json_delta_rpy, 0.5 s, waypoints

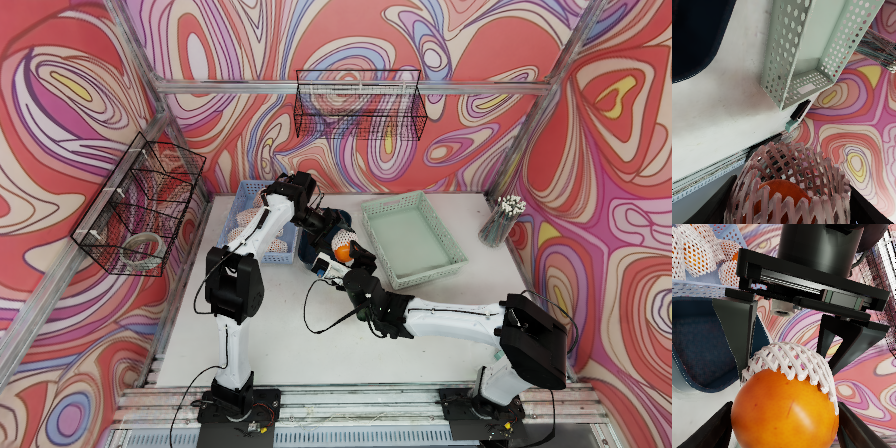R 317 30 214, 96 21 -20, 28 -47 83, 68. L 369 39 202, -12 -77 -63, 42 -61 67, 69. Camera -130 63 885, 63 0 -77, -1 -100 0

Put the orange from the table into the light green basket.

{"right": {"position": {"x": -7.8, "y": -2.7, "z": -0.6}, "rotation": {"roll": -1.1, "pitch": 0.6, "yaw": -0.5}, "grip": 0.69}, "left": {"position": {"x": 21.6, "y": 9.4, "z": -3.6}, "rotation": {"roll": 1.5, "pitch": -4.1, "yaw": 2.1}, "grip": 0.65}}
